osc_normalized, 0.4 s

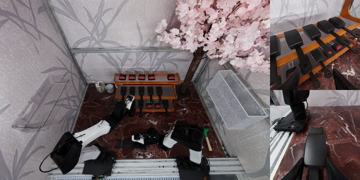R 97 92 40, -10 92 -38, 99 10 -3, 46. L 325 104 182, 80 -44 -41, -48 -88 -1, 63. Camera -125 51 905, 63 5 -77, 6 -100 -1

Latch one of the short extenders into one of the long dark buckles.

[-0.019, -0.021, -0.100, -0.041, 0.024, 0.008, 1.00, 0.188, 0.001, -0.032, 0.020, 0.002, 0.568, -0.34]
